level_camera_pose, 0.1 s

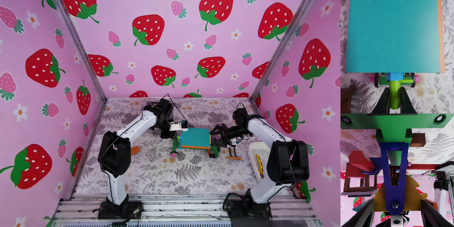R 219 740 432, -79 62 4, -7 -3 -100, 67. L 20 744 450, 51 86 -4, -8 0 -100, 15. Camera 885, -1 77 64, 100 1 0
R555685358421562504493497400067 L505686362551586496492500400015

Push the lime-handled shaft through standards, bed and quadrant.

R555685358421561504493497400027 L506686362551586497492502400000
